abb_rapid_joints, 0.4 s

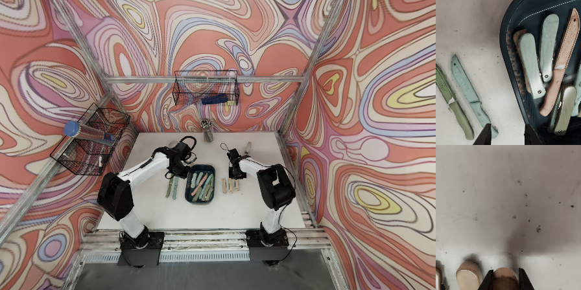R joints 23 104 63 -37 5 23, 335 -182 33, 22 -1 -98, -2 -100 0, 22. L joints -30 100 79 -60 -1 -11, 303 126 116, 13 -6 -99, -34 -94 1, 28. Camera -120 -68 896, 64 0 -77, -1 -100 -1
T_ROB_R: MoveAbsJ [22.8,104.4,62.7,-36.9,5.3,22.8], vmax, fine, tool0;
T_ROB_R: g_MoveTo 21.8;
T_ROB_L: MoveAbsJ [-30.2,99.8,78.7,-60.5,-0.9,-10.7], vmax, fine, tool0;
T_ROB_L: g_MoveTo 28.1;

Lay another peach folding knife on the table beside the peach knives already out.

T_ROB_R: MoveAbsJ [22.5,106.3,61.4,-36.1,4.0,21.6], vmax, fine, tool0;
T_ROB_R: g_MoveTo 0.0;
T_ROB_L: MoveAbsJ [-37.0,107.4,88.8,-63.9,-1.5,-11.4], vmax, fine, tool0;
T_ROB_L: g_MoveTo 28.3;
